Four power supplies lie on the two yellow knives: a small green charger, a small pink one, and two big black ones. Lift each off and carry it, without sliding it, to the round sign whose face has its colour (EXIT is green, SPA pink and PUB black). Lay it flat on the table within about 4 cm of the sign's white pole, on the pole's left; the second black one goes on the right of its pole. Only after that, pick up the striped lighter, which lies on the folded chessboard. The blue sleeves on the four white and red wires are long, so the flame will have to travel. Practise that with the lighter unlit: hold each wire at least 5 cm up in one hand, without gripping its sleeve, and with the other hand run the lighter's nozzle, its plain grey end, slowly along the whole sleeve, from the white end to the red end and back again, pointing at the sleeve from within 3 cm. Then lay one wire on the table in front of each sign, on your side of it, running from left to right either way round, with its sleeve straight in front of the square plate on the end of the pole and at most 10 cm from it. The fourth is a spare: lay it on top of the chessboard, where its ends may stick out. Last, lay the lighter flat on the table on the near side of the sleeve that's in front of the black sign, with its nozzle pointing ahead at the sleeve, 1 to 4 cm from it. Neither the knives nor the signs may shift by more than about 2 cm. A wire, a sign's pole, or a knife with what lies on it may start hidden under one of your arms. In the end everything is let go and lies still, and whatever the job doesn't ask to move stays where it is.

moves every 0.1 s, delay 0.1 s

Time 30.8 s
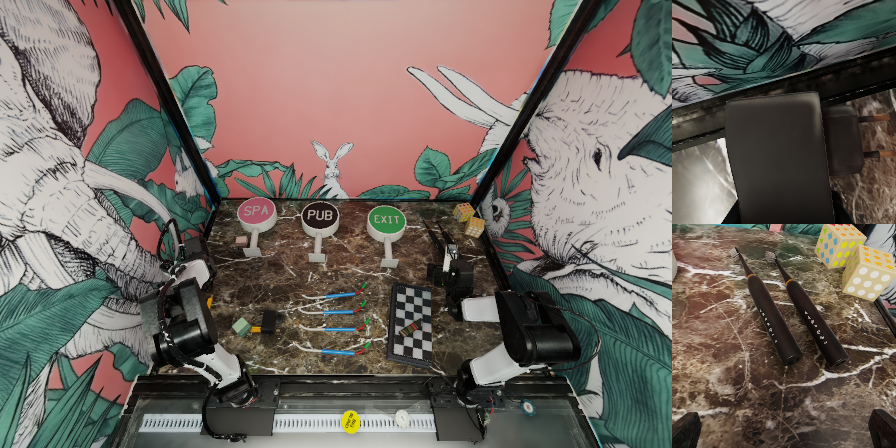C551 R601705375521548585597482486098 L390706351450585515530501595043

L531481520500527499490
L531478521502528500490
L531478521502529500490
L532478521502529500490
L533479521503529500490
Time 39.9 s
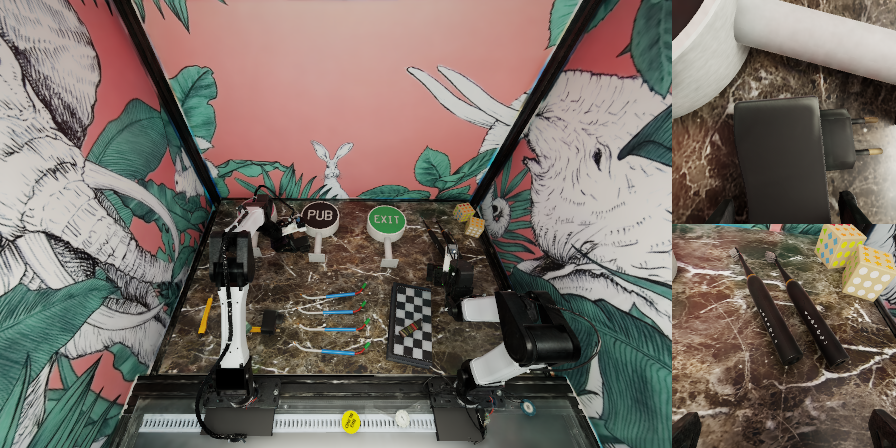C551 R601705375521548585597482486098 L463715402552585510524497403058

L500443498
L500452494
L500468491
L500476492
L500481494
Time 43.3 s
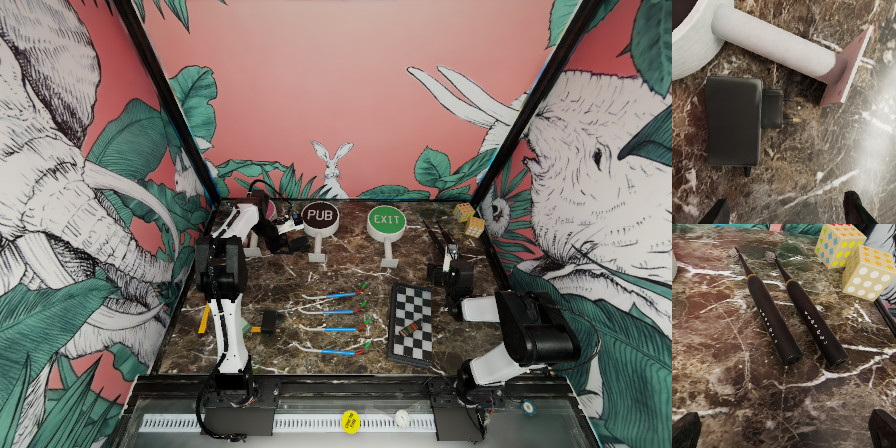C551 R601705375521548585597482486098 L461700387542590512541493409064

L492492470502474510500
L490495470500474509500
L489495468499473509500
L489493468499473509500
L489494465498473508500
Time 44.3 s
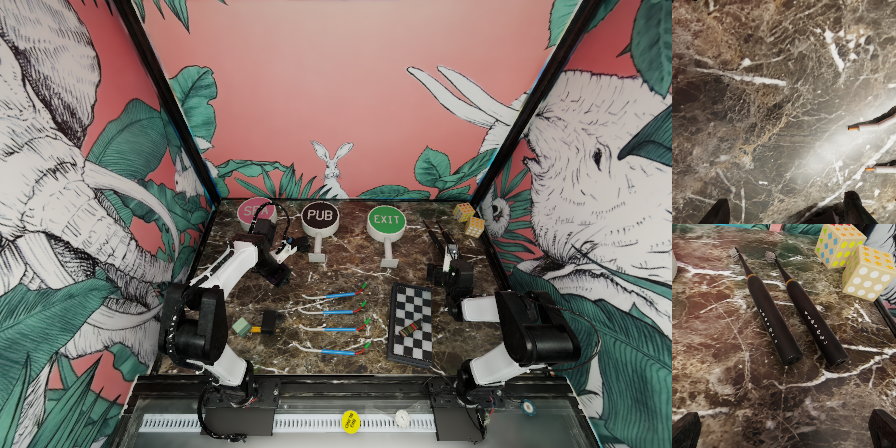C551 R601705375521548585597482486098 L458700356514598517583497445064

L487499454492472506500
L487500453492472506500
L488500453491473505500
L490500465493479504500
L490500469494481504500
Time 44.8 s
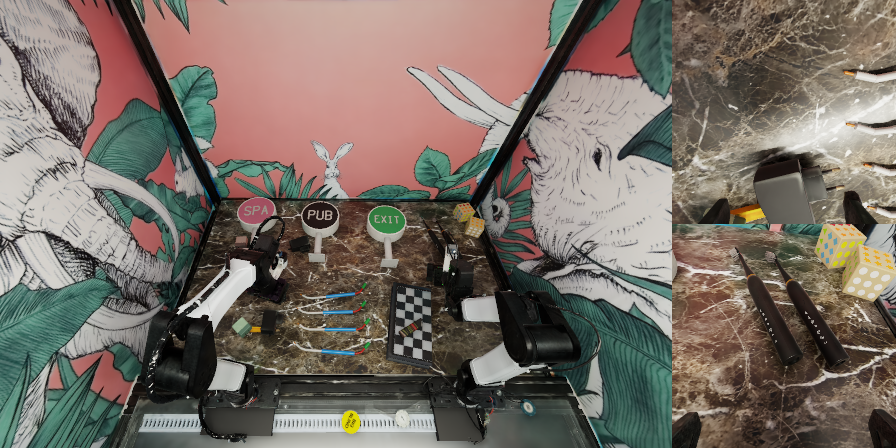C551 R601705375521548585597482486098 L455700338505599509597497475064

L491500472495483504500
L492500471494485504500
L492499475495487503500
L493500478496489503500
L493500480496490503500
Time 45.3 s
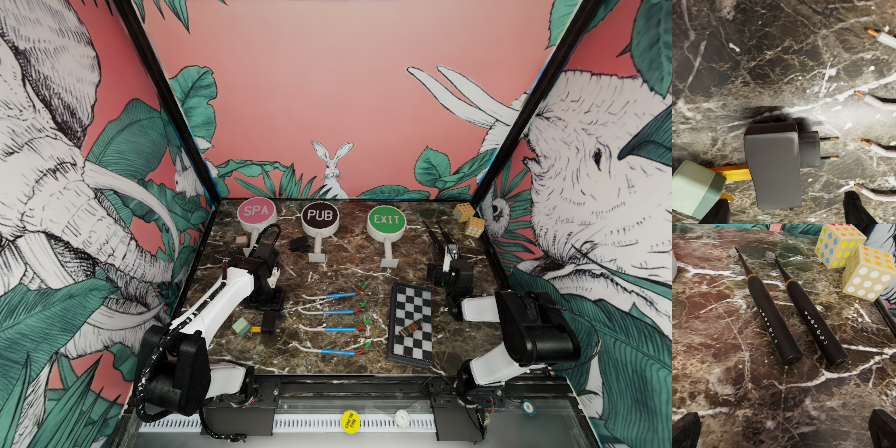C551 R601705375521548585597482486098 L454700331503600504599497490064

L493500482497492503500
L494499484497493503500
L494500485497493503500
L494500485497494503500
L494500487498495502500
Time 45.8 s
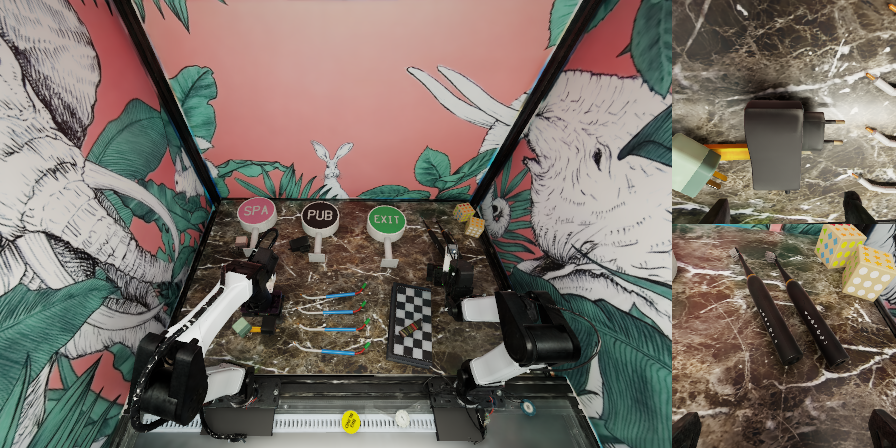C551 R601705375521548585597482486098 L454700326502600501600498499064

L494500488498496502500
L495499491499497502500
L496500492499498502500
L496500493
L496500494
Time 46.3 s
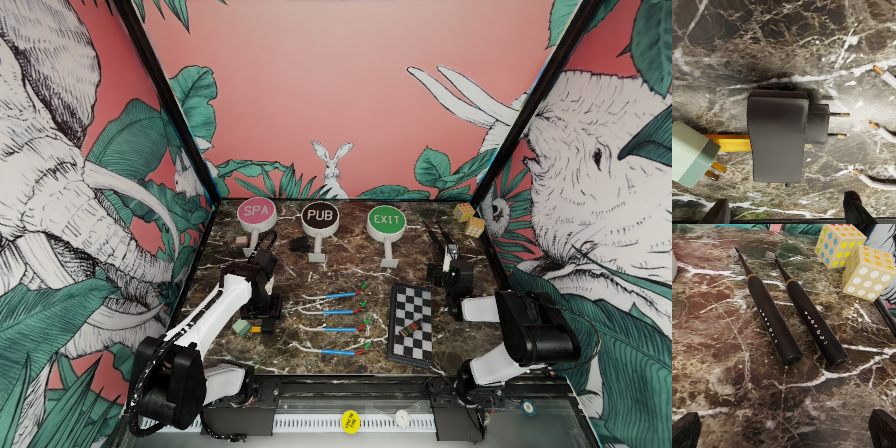C551 R601705375521548585597482486098 L453700324502600500600498501064

L496499494
L496499494
L496499495
L497500497
L498500498
hold
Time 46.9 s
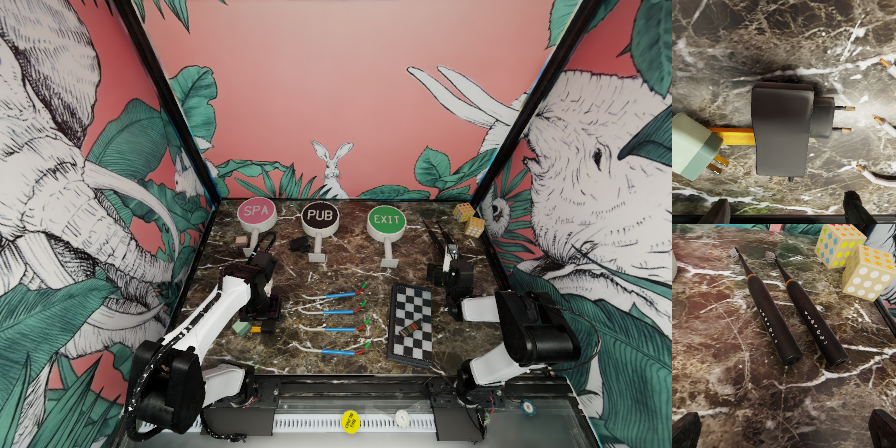C551 R601705375521548585597482486098 L453700323501600499600499502064

hold
hold
hold
L500504500
L500508500500502500500
L499522501500505500500
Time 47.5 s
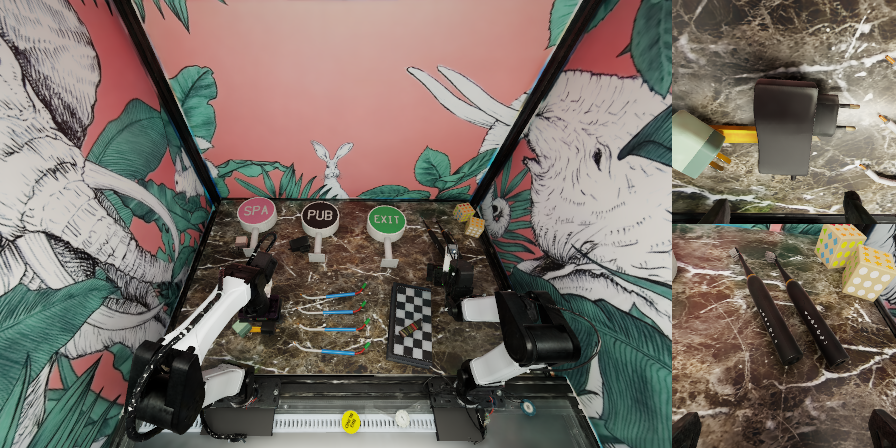C551 R601705375521548585597482486098 L452701322500600498600500502064

L499533503502508500500
L500530505502508499500
L501527509503506499500
L503524514504504498500
L503524512504503499500
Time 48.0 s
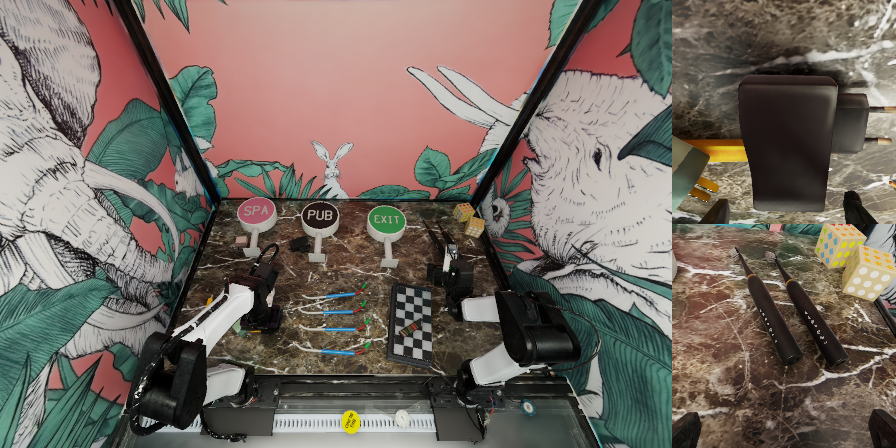C551 R601705375521548585597482486098 L452712320499600497600500497064

L502521510503502499500
L502513511504502499500
L502508511504502499500
L502505509503502499500
L501504506
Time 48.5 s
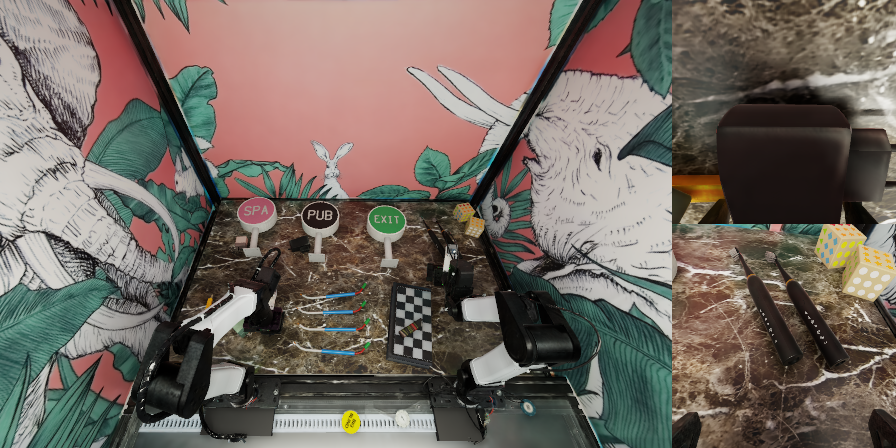C551 R601705375521548585597482486098 L452717321500600499600500496064

L500504505501502499460
L500503504500502499460
L500503503500502500460
L501503503500501499460
L501503503500501499460
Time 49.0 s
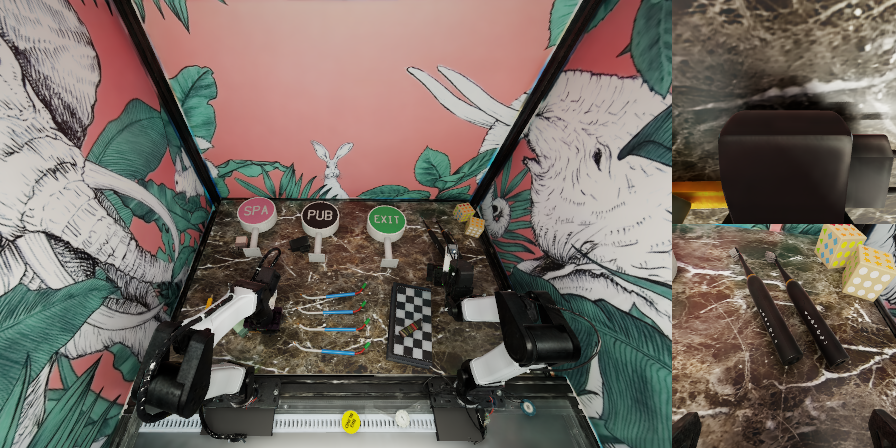C551 R601705375521548585597482486098 L452717321500600499600500496043

L501502503500501499460
L501497503
L501492503
L501475503
L501458503
L509447516503500499490
L517445525504500499490
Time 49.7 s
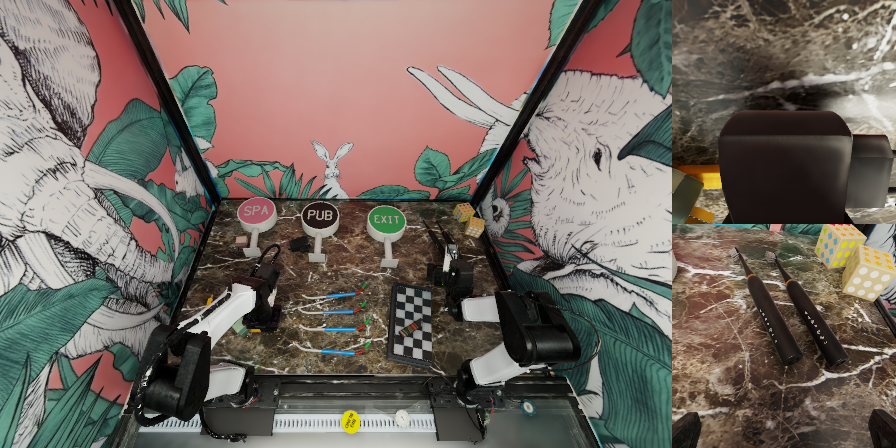C551 R601705375521548585597482486098 L452711323500600500600500495043

L523462529503500499490
L525479530502499500490
L524491530501497500490
L524491534503496500490
L526488540507496499490
